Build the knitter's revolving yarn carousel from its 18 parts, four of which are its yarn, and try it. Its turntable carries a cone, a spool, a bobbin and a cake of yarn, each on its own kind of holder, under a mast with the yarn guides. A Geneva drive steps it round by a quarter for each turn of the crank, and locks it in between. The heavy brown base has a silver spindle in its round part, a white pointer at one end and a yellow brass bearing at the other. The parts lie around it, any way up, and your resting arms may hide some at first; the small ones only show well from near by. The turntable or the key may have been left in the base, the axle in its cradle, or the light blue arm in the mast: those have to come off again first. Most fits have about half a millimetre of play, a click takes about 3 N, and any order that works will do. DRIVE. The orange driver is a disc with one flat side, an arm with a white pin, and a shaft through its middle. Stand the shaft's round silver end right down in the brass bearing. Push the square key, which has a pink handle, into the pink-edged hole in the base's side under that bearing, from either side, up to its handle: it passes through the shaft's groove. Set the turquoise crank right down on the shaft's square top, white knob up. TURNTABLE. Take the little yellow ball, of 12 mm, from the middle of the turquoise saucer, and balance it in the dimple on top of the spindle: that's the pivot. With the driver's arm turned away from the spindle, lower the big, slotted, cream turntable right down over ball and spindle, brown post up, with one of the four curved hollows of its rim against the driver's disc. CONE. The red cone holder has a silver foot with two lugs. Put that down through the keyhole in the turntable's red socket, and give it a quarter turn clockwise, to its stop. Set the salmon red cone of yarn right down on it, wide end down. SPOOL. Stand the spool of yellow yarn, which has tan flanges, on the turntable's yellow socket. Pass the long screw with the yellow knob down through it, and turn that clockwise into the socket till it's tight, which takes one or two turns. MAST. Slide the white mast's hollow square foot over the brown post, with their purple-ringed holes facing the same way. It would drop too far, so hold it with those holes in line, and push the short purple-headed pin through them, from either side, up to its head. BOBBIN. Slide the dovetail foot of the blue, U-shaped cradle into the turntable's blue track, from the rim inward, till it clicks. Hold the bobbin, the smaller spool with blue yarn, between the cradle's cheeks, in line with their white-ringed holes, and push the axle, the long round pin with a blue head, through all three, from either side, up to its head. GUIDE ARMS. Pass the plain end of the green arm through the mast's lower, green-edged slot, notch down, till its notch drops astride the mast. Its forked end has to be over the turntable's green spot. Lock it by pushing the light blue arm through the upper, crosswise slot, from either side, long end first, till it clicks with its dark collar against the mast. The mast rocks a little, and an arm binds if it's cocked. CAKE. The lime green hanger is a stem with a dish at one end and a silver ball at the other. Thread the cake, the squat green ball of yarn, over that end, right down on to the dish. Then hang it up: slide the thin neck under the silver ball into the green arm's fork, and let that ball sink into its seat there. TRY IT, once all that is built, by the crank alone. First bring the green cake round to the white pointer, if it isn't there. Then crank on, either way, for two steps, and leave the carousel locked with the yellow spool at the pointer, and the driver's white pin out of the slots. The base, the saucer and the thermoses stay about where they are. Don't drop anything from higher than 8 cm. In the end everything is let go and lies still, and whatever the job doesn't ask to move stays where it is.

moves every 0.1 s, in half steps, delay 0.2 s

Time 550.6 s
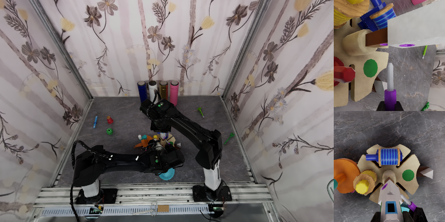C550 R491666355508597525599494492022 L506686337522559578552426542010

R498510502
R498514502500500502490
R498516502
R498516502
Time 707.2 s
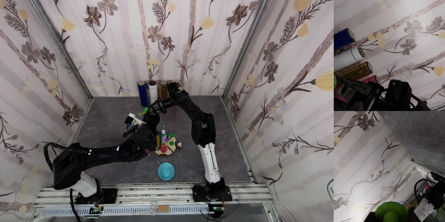C550 R472665391408535482538571441033 L480636364491493599543410498054

R557478509473526486490 L578488551514508501500
R544474500477520488490 L557496539510506503500
R548456498481522490490 L555504541510506505500
R551448494483524491490 L556504545512506503500
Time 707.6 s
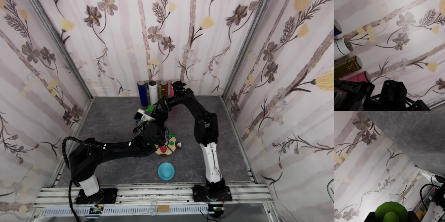C550 R480665396409540489536563431033 L490634370493489599542410493054

R556440497481528490490 L570508556514506503500
R547450494485524493490 L554516545510504505500
R555452493481528492490 L532512525505504506500
R561454491477532492490 L511502509504504504500
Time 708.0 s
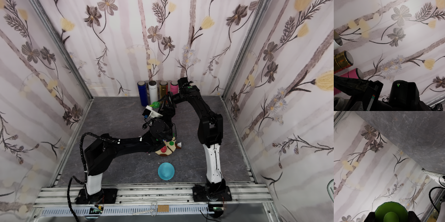C550 R487659398410544499529558424033 L499636377493484599542410488054

R557464489477530492490 L506492504
R563462485476532494490 L506494504
R562466483478530494490 L506496504
R556470481478528496490 L506496504
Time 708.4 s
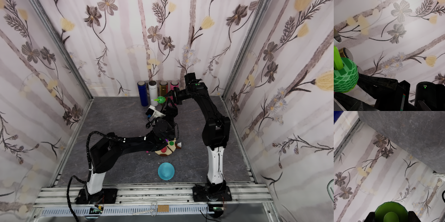C550 R496650399412546510519555418033 L501638378494484598543411488054

R540480483482520497490 L504498504
R534488481482518499490 L504500504
R528494480482514499490 L504502502
R530492480484514499490 L504504500
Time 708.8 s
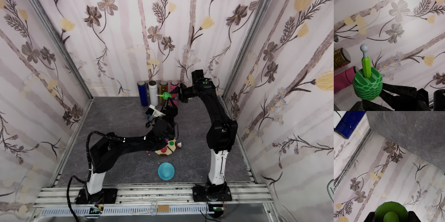C550 R503644398415548519509551415033 L501637379495482598543411486054

R530488480486514499490 L502506500
R526488480488512499490 L502506500
R522490478488510499490 L502506500
R520494480488510499490 L500504500
